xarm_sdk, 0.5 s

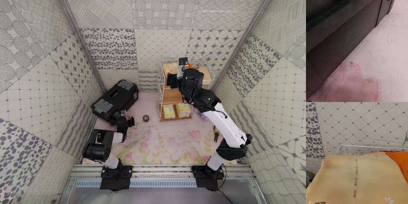R 386 -53 520, 98 16 -13, 17 -99 2, 80. L 378 289 62, 88 6 -47, 9 -100 3, 93. Camera -119 76 892, 63 -1 -77, 0 -100 1
right.set_servo_cartesian([385.7, -52.6, 520.4, 169.3, -82.3, 20.3])
right.set_gripper_position(733)
left.set_servo_cartesian([377.8, 289.3, 61.9, 176.1, -61.7, 8.6])
left.set_gripper_position(850)

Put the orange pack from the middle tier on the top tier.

right.set_servo_cartesian([393.0, -52.8, 526.8, 174.9, -83.7, 14.6])
right.set_gripper_position(363)
left.set_servo_cartesian([377.8, 289.4, 61.9, 176.1, -61.8, 8.6])
